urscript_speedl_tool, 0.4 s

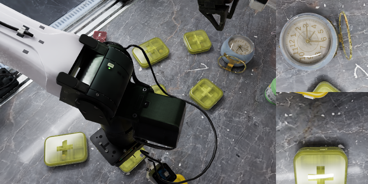R -19 481 116, 9 99 -11, -74 -1 -67, 5. L 220 448 439, 36 89 -28, -61 0 -79, 49. Camera 569, 0 89 46, 100 0 0

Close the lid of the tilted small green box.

speedl(in_tool([-0.070, 0.031, -0.044, 0.03, 0.03, 0.01]), a=5) # right
rq_move(120) # right
speedl(in_tool([0.000, 0.000, 0.000, 0.00, 0.00, 0.00]), a=5) # left
rq_move(121) # left
